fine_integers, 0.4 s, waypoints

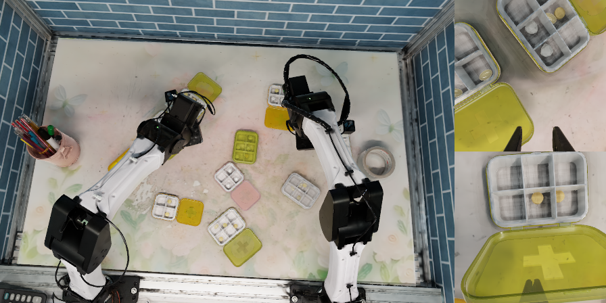R 435 -257 46, -1 -34 -94, -100 -5 3, 1. L 432 97 61, 35 -7 -94, 24 -96 16, 26. Camera 174 -27 948, 23 1 -97, 5 -100 0
43550,-25747,4563,20820,-19655,3399,120,43206,9720,6129,29500,4006,5125,2627

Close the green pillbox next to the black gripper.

43786,-27587,6666,21045,-19568,3570,116,43051,9827,3235,29645,4036,4922,2666
